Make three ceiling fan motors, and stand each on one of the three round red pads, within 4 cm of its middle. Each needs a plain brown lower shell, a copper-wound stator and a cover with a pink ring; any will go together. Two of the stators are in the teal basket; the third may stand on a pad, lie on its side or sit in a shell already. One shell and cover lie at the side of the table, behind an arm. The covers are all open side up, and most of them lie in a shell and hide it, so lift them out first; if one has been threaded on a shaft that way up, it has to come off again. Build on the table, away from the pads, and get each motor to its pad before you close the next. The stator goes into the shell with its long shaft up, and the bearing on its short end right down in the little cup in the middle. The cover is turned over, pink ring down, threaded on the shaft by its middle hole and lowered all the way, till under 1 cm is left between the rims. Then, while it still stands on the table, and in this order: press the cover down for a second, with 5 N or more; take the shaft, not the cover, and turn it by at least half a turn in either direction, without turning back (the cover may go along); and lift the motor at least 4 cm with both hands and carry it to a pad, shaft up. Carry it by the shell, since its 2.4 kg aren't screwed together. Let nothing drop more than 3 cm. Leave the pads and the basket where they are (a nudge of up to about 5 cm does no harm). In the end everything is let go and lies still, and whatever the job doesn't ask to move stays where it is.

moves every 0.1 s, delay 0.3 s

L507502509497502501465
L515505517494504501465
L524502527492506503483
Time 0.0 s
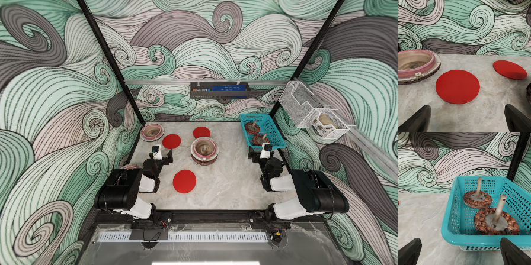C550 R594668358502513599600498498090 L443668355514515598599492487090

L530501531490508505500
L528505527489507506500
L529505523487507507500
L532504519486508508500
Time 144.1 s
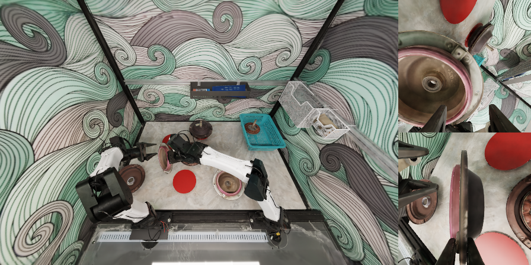C550 R456658332439574529576544549011 L430655347571544555497424565053

R500481508504502505490 L491499502501511505500
R498485507503502504490 L494500507503513507500
R496490505502501504490 L494502511505514509500
R495495502501500503490 L496504512505515510500
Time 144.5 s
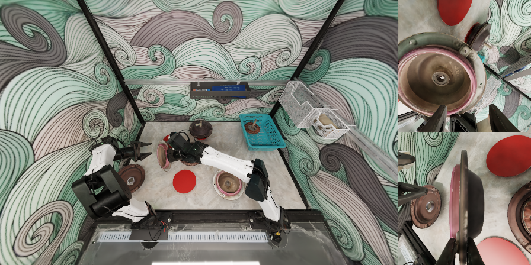C550 R456654334437571532575545548011 L424649347572545554504420560053

R494497501 L499507513505515511500
R494497501 L501509513505516512500
R494497501 L502512513505516513500
R494497501 L502514514505515513500
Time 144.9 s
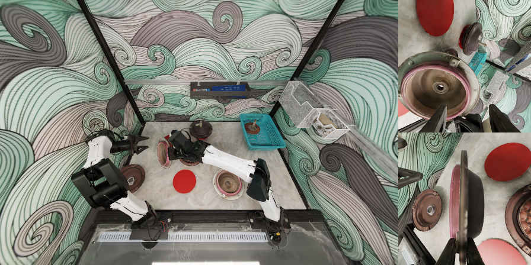C550 R457652335437570534575545548011 L421643355573545552521413545053

R495497501506494499490 L503516513505515513500
R494497501511489497490 L504517513506515513500
R495497501520480491490 L505518514506515514500
R494497501527473487490 L505518514506515514500
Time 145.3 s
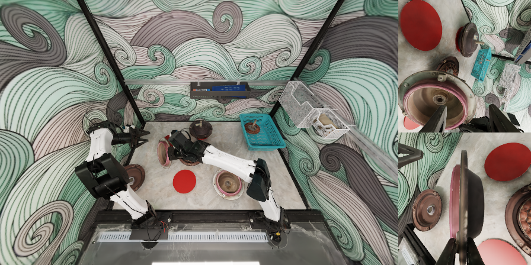C550 R457652335437570534575545548011 L422639362573547549539412526053

R494497501535465482490 L506519514506516514500
R494496501541459479490 L507520514506516514500
R495497501545455477490 L508522513506516514500
R495497501547453475490 L509523512506515515500
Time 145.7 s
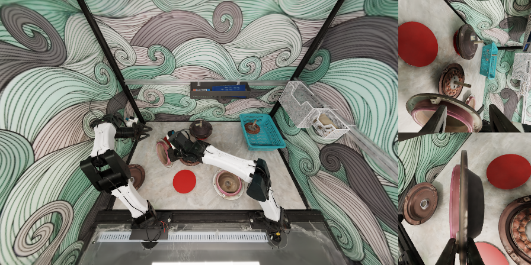C550 R457652335437570534569529567011 L424637368573549547552415507053

R495498501547452475490 L510523511506515515500
R495498501548452475490 L510523511506515515500
R495497501548452475490 L510524512507515515500
R495497501548452475490 L511526512506516515500
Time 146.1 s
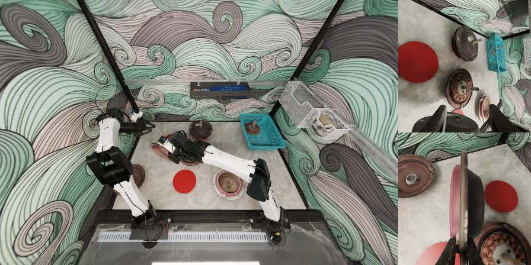C550 R457652336438570535530479593011 L429635374573552544563425483053

R495498501548452475490 L511526512506516515500
R495498501548452475490 L512526512507516515500
R495497502545455476490 L513527509507516515500
R495497502542458478490 L513527508507515515500
